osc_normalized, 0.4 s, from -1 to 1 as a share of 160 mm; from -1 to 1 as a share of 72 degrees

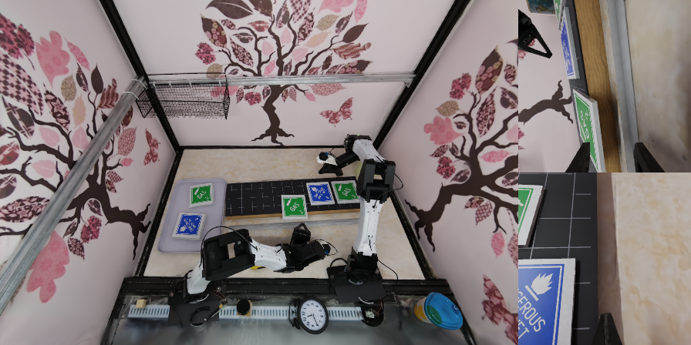R 449 -287 83, 7 71 -70, 100 -7 3, 0. L 182 -136 52, 82 -36 -46, -42 17 -89, 39. Camera -148 54 902, 61 -4 -79, -10 -99 -3

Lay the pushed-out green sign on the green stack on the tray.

[-0.047, 0.008, -0.081, 0.000, 0.001, -0.001, 1.00, 0.022, -0.009, -0.041, -0.002, -0.001, -0.003, 0.15]
